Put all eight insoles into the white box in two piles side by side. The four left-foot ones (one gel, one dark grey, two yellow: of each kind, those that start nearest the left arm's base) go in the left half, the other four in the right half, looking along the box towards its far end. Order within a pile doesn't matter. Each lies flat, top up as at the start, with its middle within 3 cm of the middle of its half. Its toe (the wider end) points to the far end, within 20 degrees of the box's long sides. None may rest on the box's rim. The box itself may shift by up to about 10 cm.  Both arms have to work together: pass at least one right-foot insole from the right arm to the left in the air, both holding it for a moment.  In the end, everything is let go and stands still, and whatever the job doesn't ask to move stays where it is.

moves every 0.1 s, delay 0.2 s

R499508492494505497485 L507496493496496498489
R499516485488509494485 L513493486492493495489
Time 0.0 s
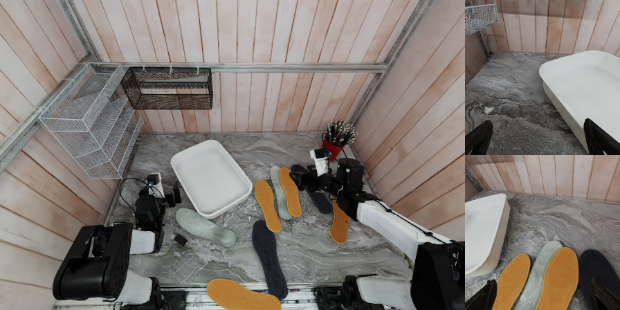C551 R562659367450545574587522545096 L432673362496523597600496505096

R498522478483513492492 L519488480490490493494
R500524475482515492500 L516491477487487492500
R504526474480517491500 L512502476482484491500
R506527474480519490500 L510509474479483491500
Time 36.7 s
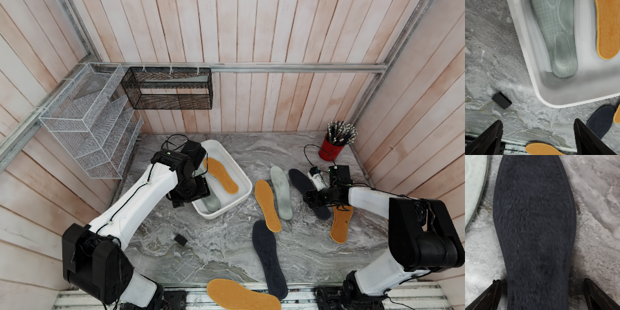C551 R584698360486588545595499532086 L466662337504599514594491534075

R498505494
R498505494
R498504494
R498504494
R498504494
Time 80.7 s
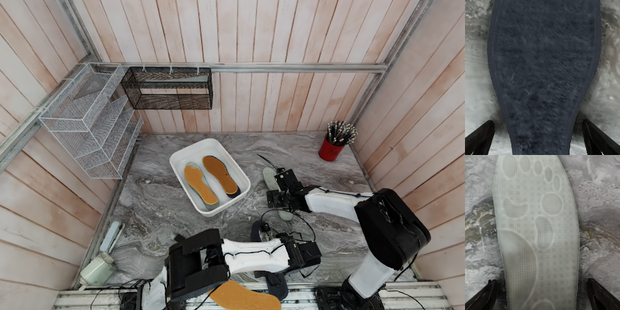C551 R548698359494587549599499513094 L530698296495598521597499523092

R501504498
R501503498
R501503497
R501503498
R501503498
R501503498
R501503498
R501503498499500499460 L500501500499500500460
R501503498499500499460 L500501500499500500460
R502503497498500499460 L498501499499500501460
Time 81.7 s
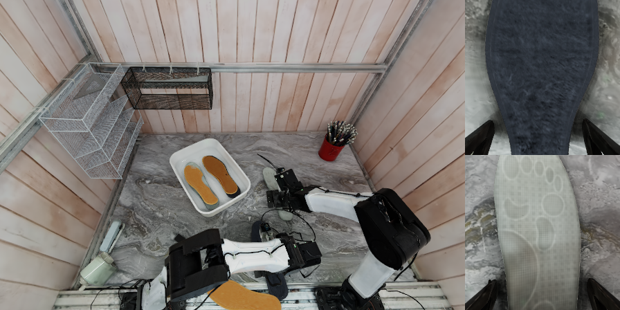C551 R548698360494587550599499513076 L531699296496598522598499522074

R501503496498500499460 L499501499499500501460
R501503496498500499460 L499501499499500501460
R501503496498500499460 L499501499499500501460
R501490497 L499489499
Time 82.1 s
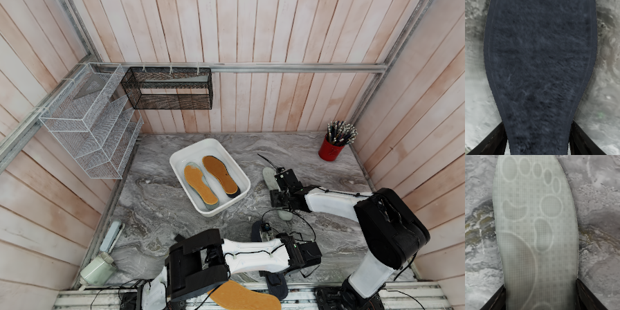C551 R548698360495586550599499513065 L531699296496598522598499522062

R501477497 L499476499
R498457498 L497457500
R495439500 L496439501500499499490
R481425508503497502490 L487425506502498497490
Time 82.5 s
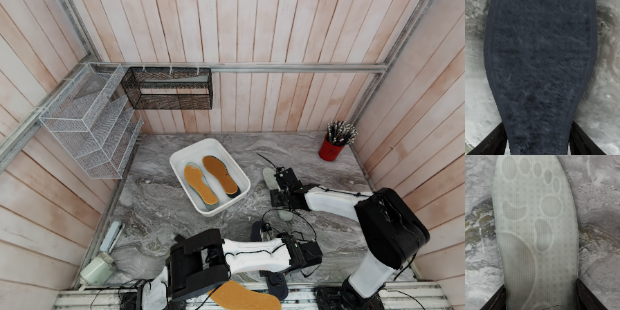C551 R549697359496589546599497514065 L531696295495598520598501522062

R480433514507497504490 L485436505502499497490
R468432519508495505490 L477430508503498495490
R460436520508493505490 L468430515503497495490
R448431527509491505490 L459426521503495494490
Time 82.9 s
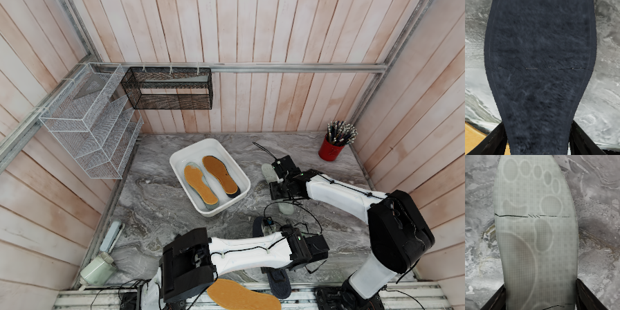C551 R545684360497591542599496516065 L530682296496598520598499522062

R458447523509493506490 L467439517503496495490
R464460518508494505490 L465453515503497496490
R468468515507494504490 L463468514502498498490
R459464522509493505490 L456474516502497499490
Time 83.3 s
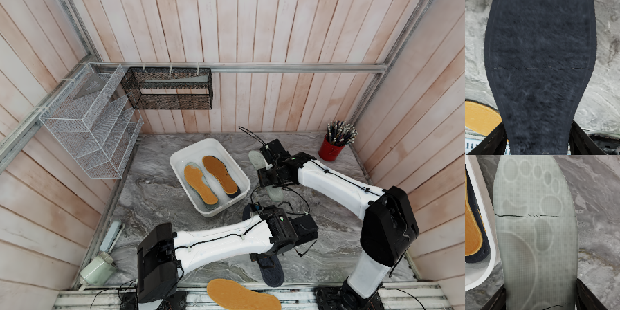C551 R533671366491589544597498524065 L521668302499598521596495527062

R462462522510494507490 L462476515502497498490
R460461521511493508490 L463478515503497498490
R459463522512493508490 L462482514502498498490
R451464525513492509490 L456484517502497498490
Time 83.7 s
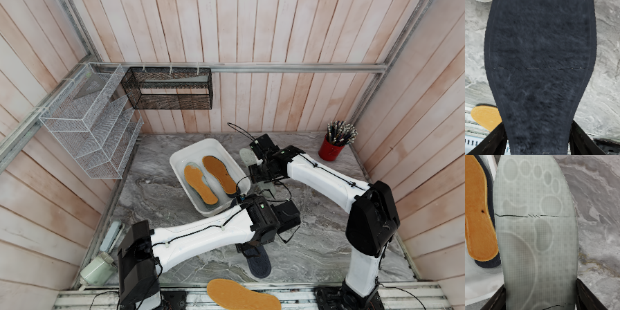C551 R524669370489589544596498529065 L510665306497598521595497530062

R458466520512493508490 L466483515503497497490
R457466519512493509490 L468483515503498496490
R455464519513492509490 L467484515503498496490
R448462522514491510490 L460486518503498497490
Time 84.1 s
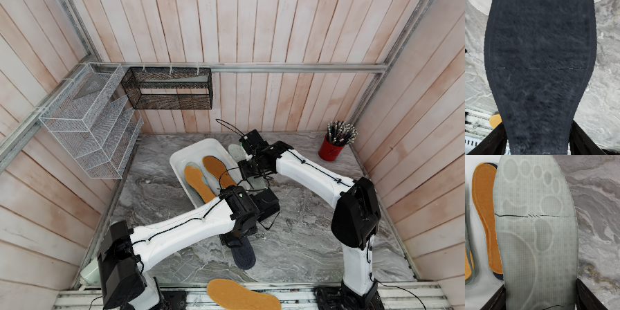C551 R513668375484588545593499536065 L499665311494598519594499534062

R455464518513492510490 L468485516504498497490
R456468515512492509490 L469485515504499497490
R455471514511492509490 L467486516504499497490
R448472517512492510490 L460487518504498497490
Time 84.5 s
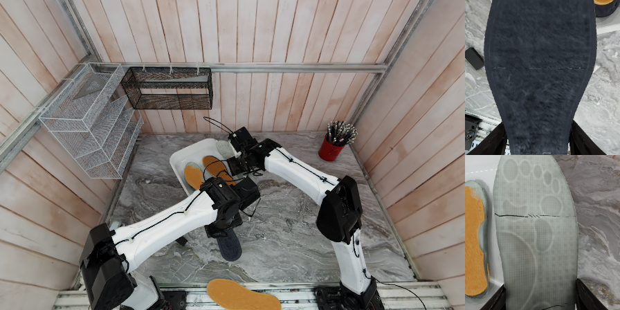C551 R502667378478585547590500543065 L488665316493598518593500537062

R457472513511493509490 L469486515505498497490
R470483509507495506490 L470486514505499497490
R480492509504497504490 L469487516505499497490
R483500512503498503490 L461488519505498498490
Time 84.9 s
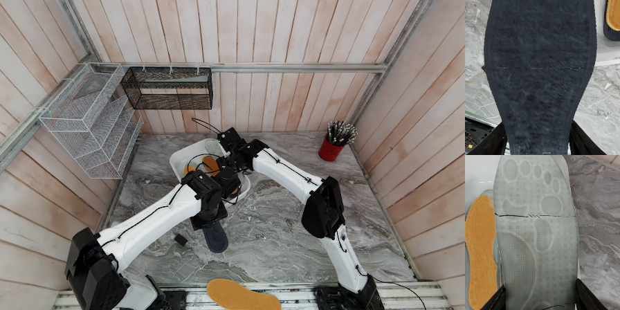C551 R492670381474584547587500549065 L477664321491598517591501541062

R485495511504499504490 L469487515505499498490
R488495510504499503490 L471487514505500498490
R489492510504499504490 L469487515505500498490
R487492513505500504490 L461487518505499498490
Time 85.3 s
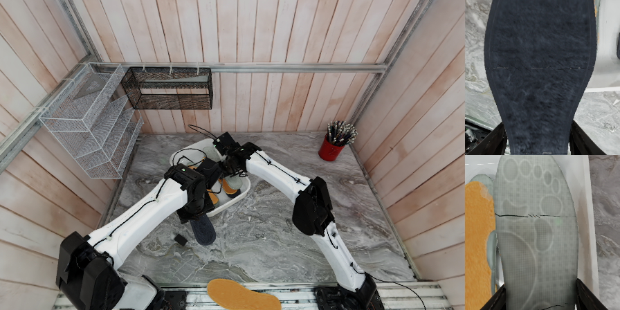C551 R491680381478588542587498550065 L467665326490598515590502544062

R487488512506500505490 L469487514506499498490
R488486512506500506490 L471487514506500499490
R489482511507500506490 L472487514506500499490
R488480512507500507490 L470487516506499499490
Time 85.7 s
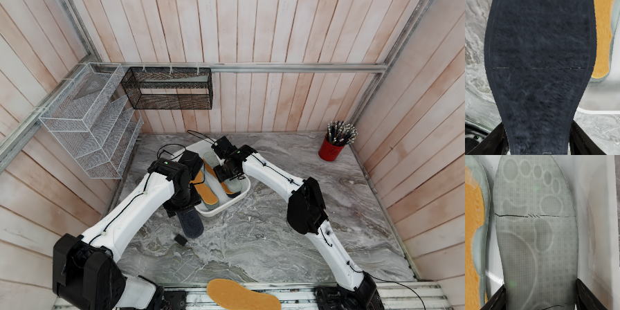C551 R491686381481590539586497550065 L456665331490599513588503548062

R488482512507500507490 L471487516506499499490
R489482512507500507490 L482487513506501499490
R488485512507500507490 L492487510507502499490
R488488512507500506490 L498486508507502500490
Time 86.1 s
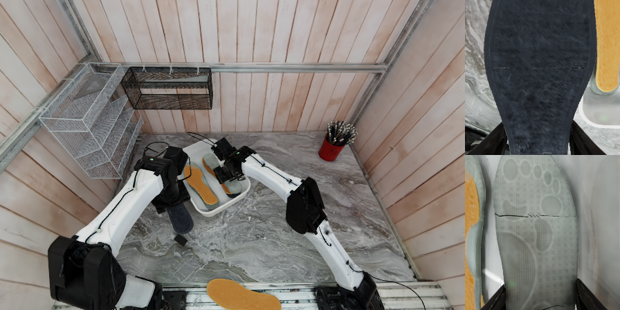C551 R491688381481591538586497550065 L446665334490599513586503550062

R488491512507500506490 L499485507507501500490
R488489512507500506490 L499486506507500500490
R488488512507500506490 L499486506507499500490
R488487512507500506490 L499486506507499499490
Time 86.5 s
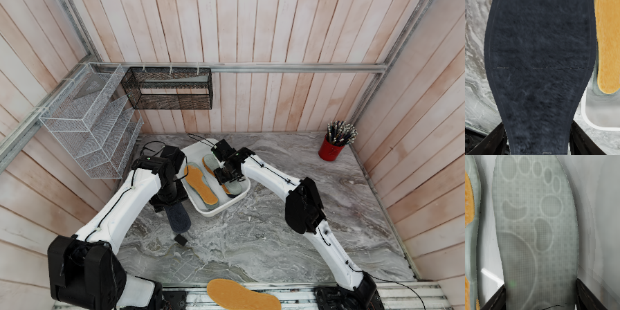C551 R490691381482591537586497550065 L446665335490599513587503549062

R489490512507500506490 L499486506506499500490
R489492511506500506490 L499487504506499500490
R490495511506500505490 L498491502504499500490
R491495509505500504490 L498496500
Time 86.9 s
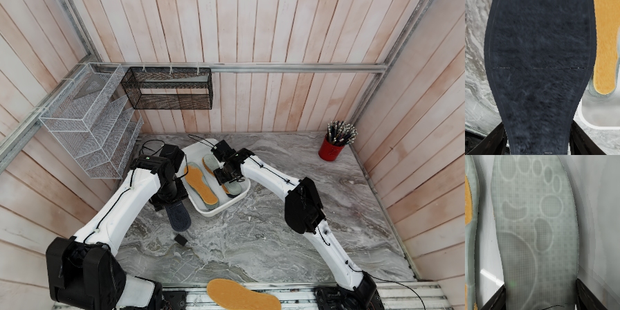C551 R490691382481590538586497550065 L446663336491598517587500549062

R491494509505500504490
R491494508505500504490 L499502500
R492494508505500504490
R492494508505500504490
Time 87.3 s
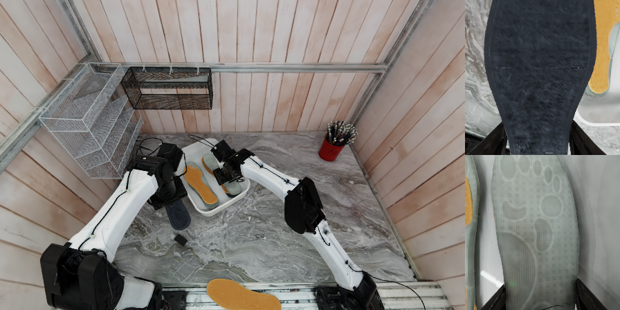C551 R490691382480590539586497550065 L446661336491598519587499549062

R492494508505500504490
R493493507504500503490
R495493506503500503490
R496493504502500502490
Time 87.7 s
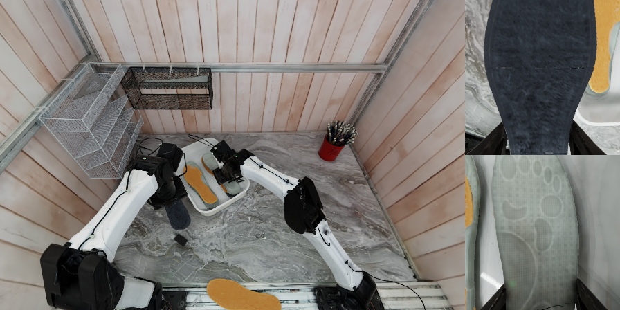C551 R489692383479589540586498550065 L446661336490598519587499549062

R496493503
R497493503
R497493503
R498493502
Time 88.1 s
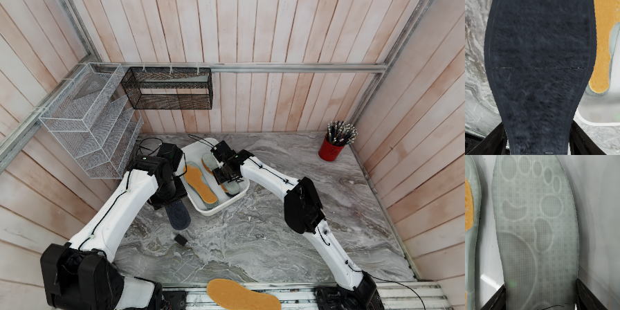C551 R488692383478589541586498550065 L446661336490598519587499549062

R498493501
R499493501
R499493501
R500495500
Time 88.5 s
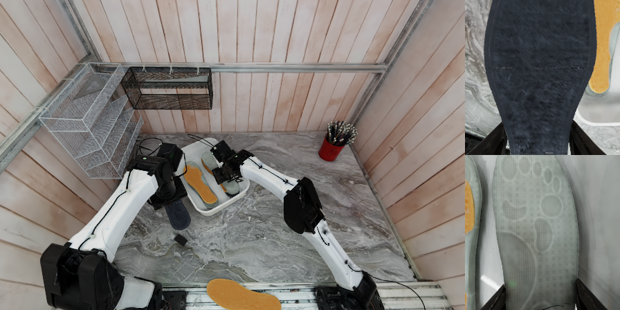C551 R488691384478588541586498550065 L446662336490598519587499549062

R501497499
R501498499
R501498499
R501498499
R500498499
R500498500
hold
R500498500
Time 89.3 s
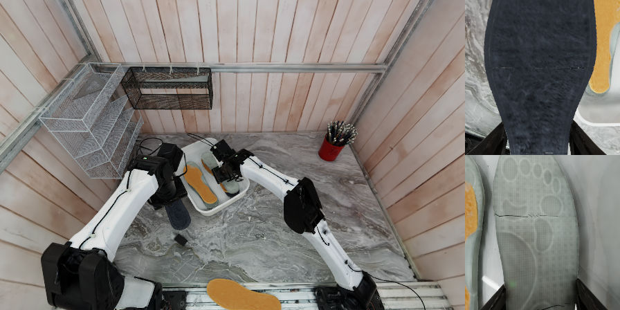C551 R488691384478588541586498550065 L446662336490598519587499549062

R500498500
R500498500
R500498500501500501514
R500498500501500501512
R500498500501500501511
R500496500
R499494501
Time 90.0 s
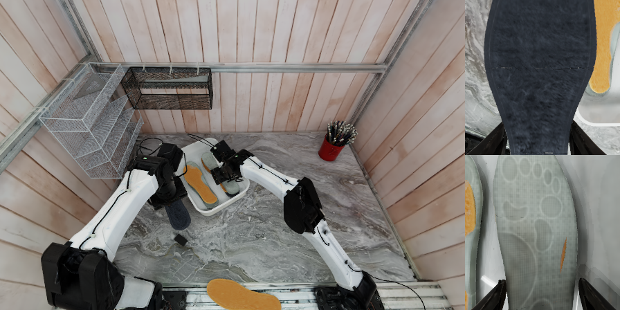C551 R488692384478588541586498550076 L446662336490598519587499549062

R499494501
R501481499
R502469496
R504458492502500502500
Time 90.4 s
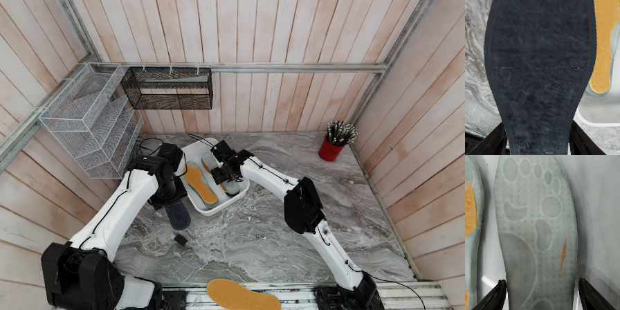C551 R488691384477588542586499550076 L446662336490598519587499549062

R505450490503500503500
R506448486503500503500
R505467488
R507479482500498499500
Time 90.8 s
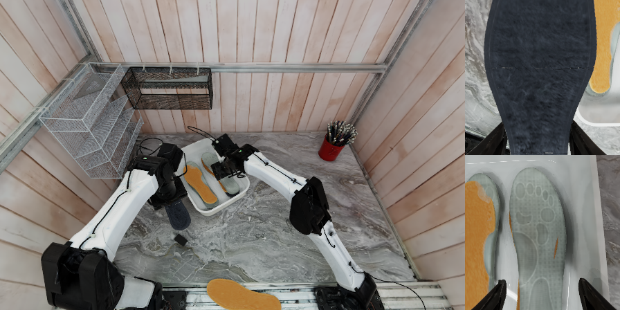C551 R489674383473585546587500550076 L446662336490598519587499549062

R509486476498497498500
R510482472498496498500
R505480481500497500500
R506481475500494500500 L506497513
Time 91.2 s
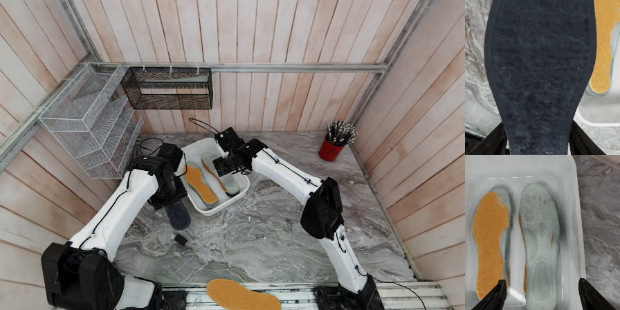C551 R492666378472584546586500551076 L446662336490598519587499549062

R511490467499492498500 L512494526500499500490
R514496459498489497500 L518489538
R506495471499491499500 L514488529
R504494472500491500500 L517489526502498500490
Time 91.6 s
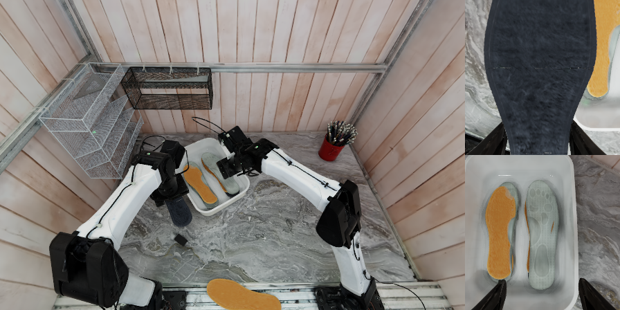C551 R497659368470584545583499556076 L448662343490598517586500550062

R507497470500490500500 L518492525
R513503461499489499500 L522493534501497500490
R508501470499491500500 L517495524
R505500471500490501500 L517498522
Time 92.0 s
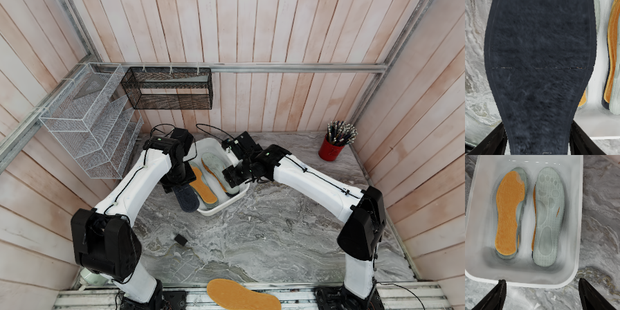C551 R501657358467585542578499563076 L454660354490598519586498551062

R504503469500490501500 L520498523500498501490
R509510460499489499500 L525500531501497501490
R505507469499491500500 L520501522
R502506470500491501500 L515510515
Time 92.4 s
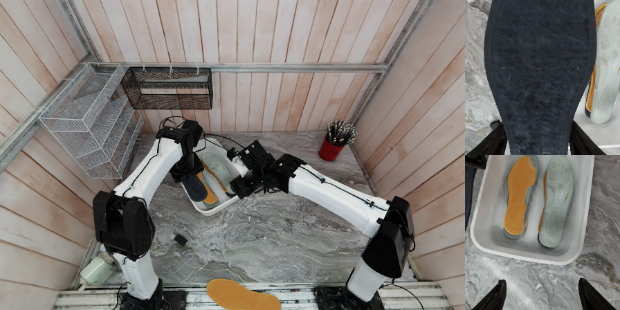C551 R506657347464585539572499569076 L460661364490598520585498553062

R502508468500490501500 L512517512
R504514459499489499500 L515523516500498501490
R501510469499491500500 L514518515
R499509470500491500500 L509522510
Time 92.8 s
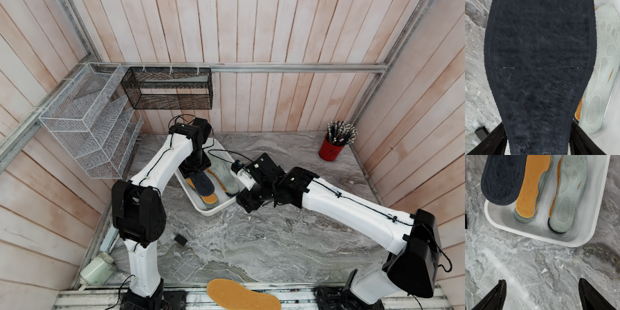C551 R509658336460584536566499575076 L463668368489598517583500555062

R499512468500491500500 L503525506503500499490
R501516458499490499500 L499534502
R499512468499492500500 L500522502
R498511470500492500500 L503513507505500499490
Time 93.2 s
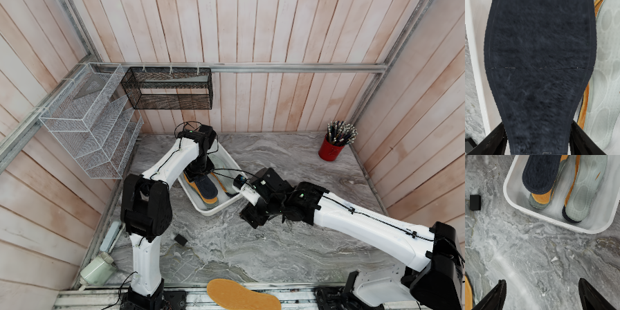C551 R510660325457584532559499581076 L464679368488598514583503555062

R497512469500492500500 L504508510506500498490
R497517459500490499500 L503513507504500499490
R497513470499493499500 L502511503
R496511471500494500500 L502511504
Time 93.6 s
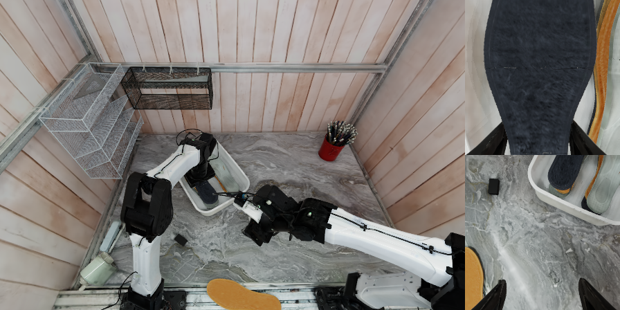C551 R511662313453584528550499587076 L465686368488598515583501555062

R495511469500495500500 L502513504
R495514459500493500500 L501517502
R496512470500495500500 L501514502
R498511473500496500500 L501509502
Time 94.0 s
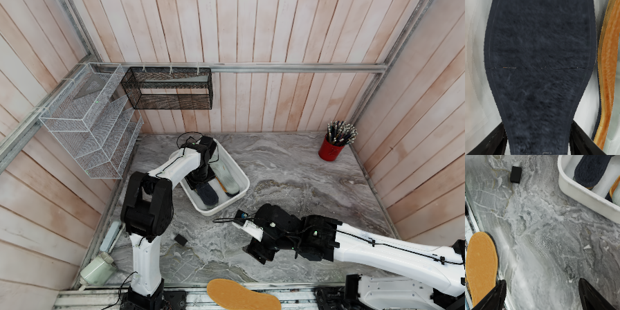C551 R510665300449583523541499591076 L465689369489598517583500555062

R498511471500496500500 L501504503
R498513461500494500500 L501502502
R499511471500496500500
R500515474500497500500
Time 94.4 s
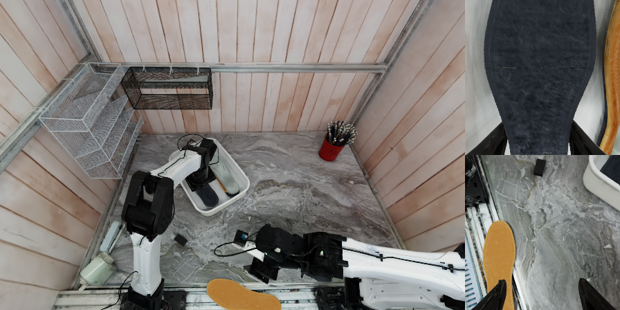C551 R509667289446582519532499595076 L465691369489598518583499555062

R501518473500497500500
R501521467500496500500
R500517474
R499517483500500500500
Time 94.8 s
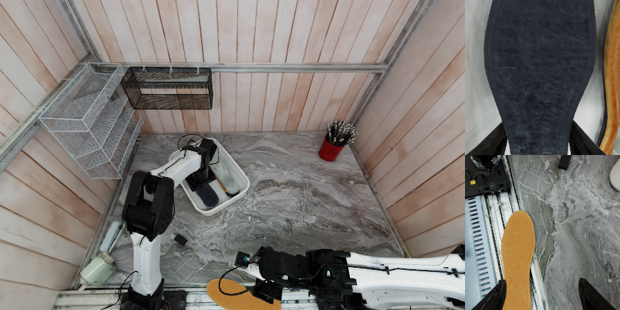C551 R511671278444582515524499597076 L465692369489598517583500555062

R498517489501501501500
R498519490
R498518491501501500500
R497514493
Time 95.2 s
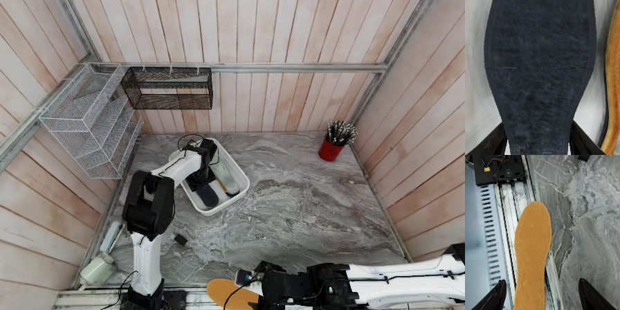C551 R511676272443581513521499598076 L465692369489598517583500556062

R497513494500501500500
R498514495
R499515496
R499516495
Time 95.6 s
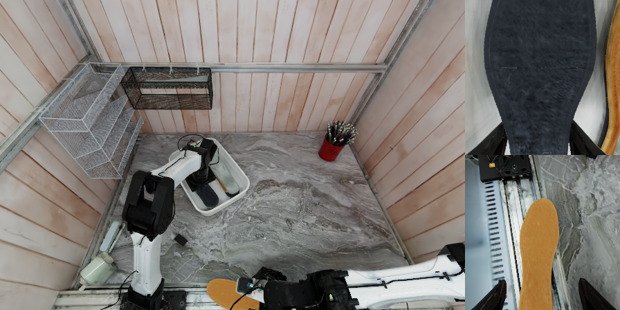C551 R511678270441580512520500598076 L465692369489598517583500556062

R500517495501501497500
R500515497501501497500
R500512499501501497500
R500510501501502497500
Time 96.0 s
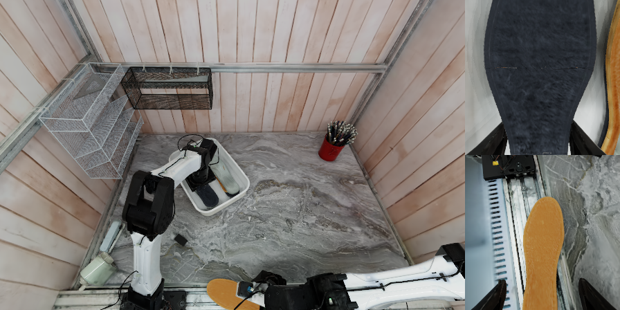C551 R511680268441580512519500598076 L465692369489598517583500556062

R500510501501502497500
R500510501501502496500
R500510501500501496500
R501509500500501497500
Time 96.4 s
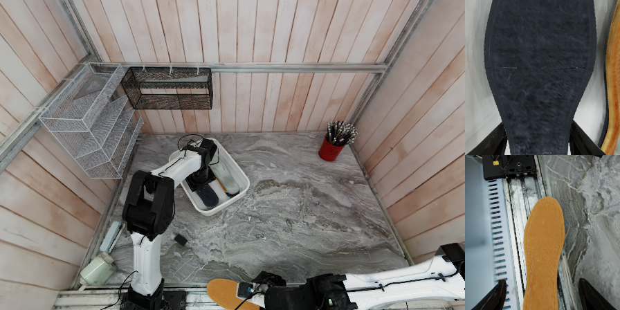C551 R511680268440579512520500598076 L465692369489598517583500556062

R500504500
hold
hold
hold
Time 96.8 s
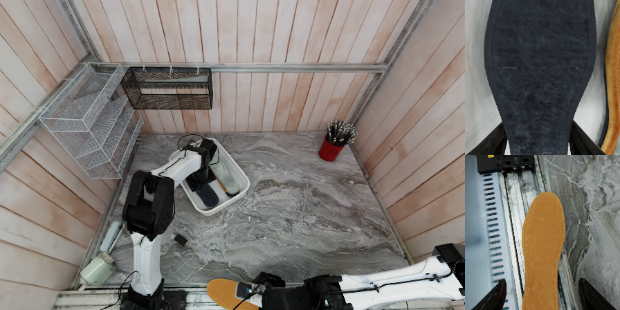C551 R511682268442581513521499598076 L465692369489598517583500556062

hold
hold
R501500500500500500509 L500499500500500500514
R501501500500500500509 L500499500500500500512
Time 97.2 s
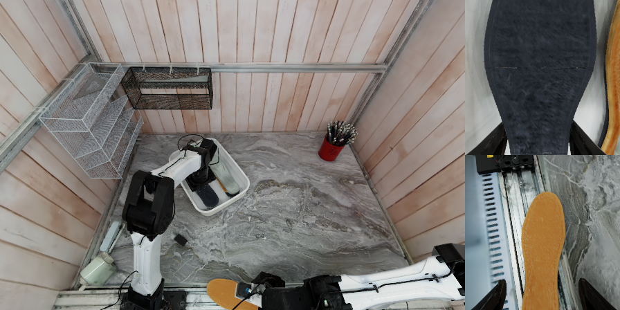C551 R511682268443581513521499598076 L465692369489598517583500556062

R501500500500500500505 L500499500500500500511
hold
hold
hold
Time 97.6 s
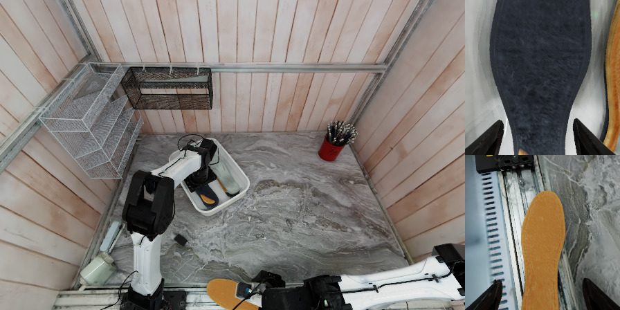C551 R511682268443581513521499598084 L465692369489598517583500556073

L500487499
L500475498
L496463496
L491455493
L487451489
